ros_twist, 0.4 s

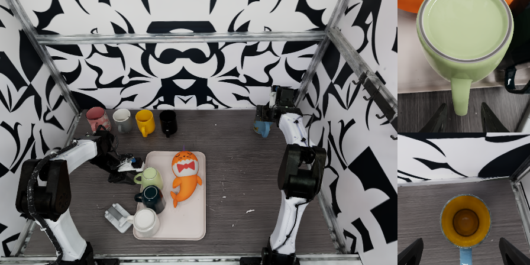R 578 -380 153, 70 -2 -71, -4 -100 -2, 93. L 316 194 58, -7 -56 -82, -100 9 3, 44. Camera -118 -64 897, 62 -1 -78, -1 -100 0

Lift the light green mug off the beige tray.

right_twist: {linear: {x: -0.009, y: 0.000, z: 0.023}, angular: {x: 0.00, y: 0.00, z: 0.00}}
right_gripper: {position: 0.094}
left_twist: {linear: {x: -0.001, y: -0.003, z: -0.012}, angular: {x: 0.00, y: 0.00, z: -0.01}}
left_gripper: {position: 0.044}
